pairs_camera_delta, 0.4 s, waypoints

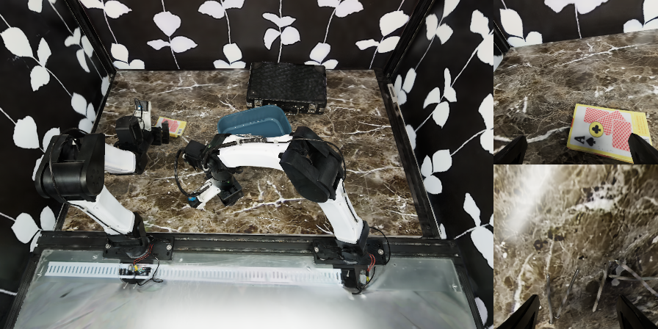R -66 94 890, 1 52 86, -57 -71 43, 69. L -325 -143 968, 0 -60 80, 99 9 7, 95. Camera 842, -2 -50 -87

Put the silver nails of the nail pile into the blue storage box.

R: position x=+8 y=+6 z=+10 rotation rx=+0.4 ry=+2.3 rz=-0.2 grip=+1 | L: position x=+0 y=+0 z=+0 rotation rx=+0.1 ry=+0.0 rz=+0.0
